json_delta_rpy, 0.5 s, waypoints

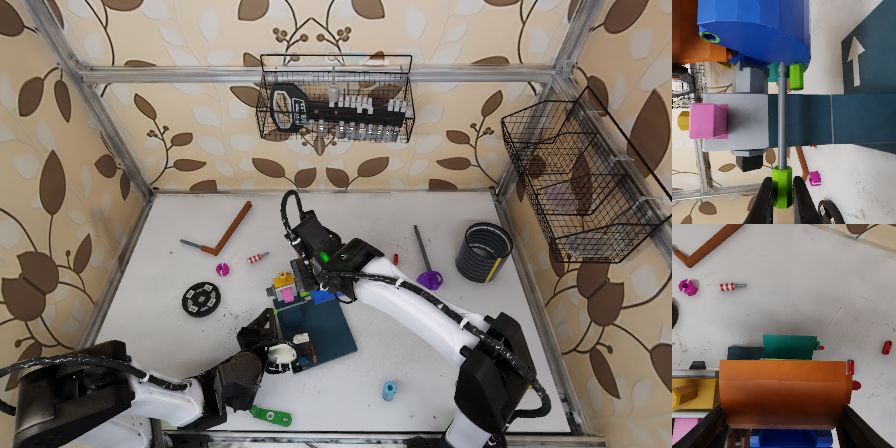R 325 -22 214, 57 20 -80, 37 -93 2, 72. L 250 89 129, 97 -16 -17, -18 -4 -98, 12. Camera -112 -78 901, 63 3 -78, 2 -100 -2

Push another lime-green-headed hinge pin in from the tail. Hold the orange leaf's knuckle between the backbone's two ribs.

{"right": {"position": {"x": -17.7, "y": -6.3, "z": -5.0}, "rotation": {"roll": -2.2, "pitch": 3.5, "yaw": 0.7}, "grip": 0.33}, "left": {"position": {"x": 0.2, "y": -0.6, "z": 0.8}, "rotation": {"roll": 0.3, "pitch": 0.1, "yaw": -0.1}, "grip": 0.00}}
